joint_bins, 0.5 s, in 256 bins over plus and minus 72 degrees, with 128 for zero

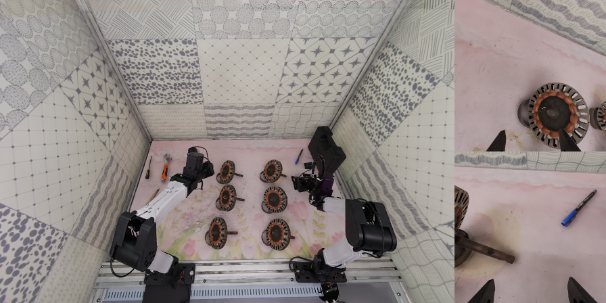R joints -7 93 33 29 -19 -8, 412 -308 73, 84 20 -50, 21 -98 -5, 64. L joints -20 87 60 -13 -3 -34, 413 167 166, 73 -23 -64, 9 -90 42, 50. Camera -94 69 906, 63 0 -77, -1 -100 0

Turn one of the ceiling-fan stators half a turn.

122 140 147 102 104 108 171 118 169 185 101 167 83 132
